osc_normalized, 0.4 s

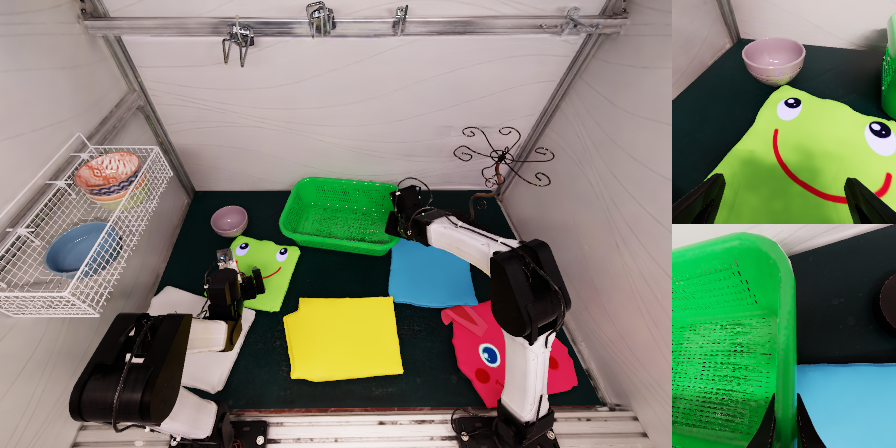R 516 -140 100, 66 -3 -75, -22 -96 -15, 13. L 373 327 69, 87 18 -46, 20 -98 1, 94. Camera -58 60 793, 64 -1 -77, -1 -100 0

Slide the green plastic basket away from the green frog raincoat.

[-0.007, -0.010, 0.001, -0.005, 0.005, -0.004, 1.00, 0.000, 0.000, 0.000, 0.000, 0.000, 0.000, -0.99]
